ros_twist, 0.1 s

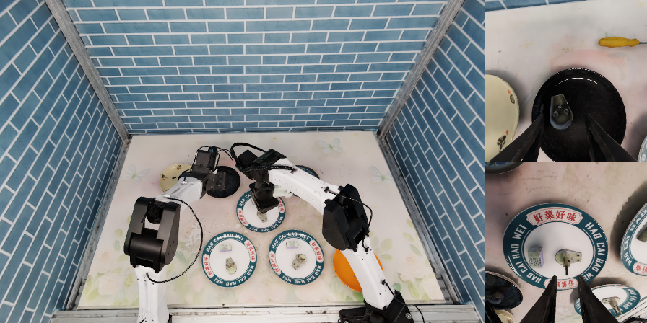R 361 -27 68, -2 1 -100, -97 -26 2, 28. L 512 136 48, 58 -16 -80, -25 -97 1, 56. Camera -78 74 899, 61 -5 -79, -10 -99 -1

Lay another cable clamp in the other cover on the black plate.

right_twist: {linear: {x: 0.000, y: 0.000, z: 0.000}, angular: {x: 0.00, y: 0.00, z: 0.00}}
right_gripper: {position: 0.029}
left_twist: {linear: {x: 0.002, y: 0.000, z: -0.003}, angular: {x: 0.00, y: 0.00, z: 0.00}}
left_gripper: {position: 0.056}
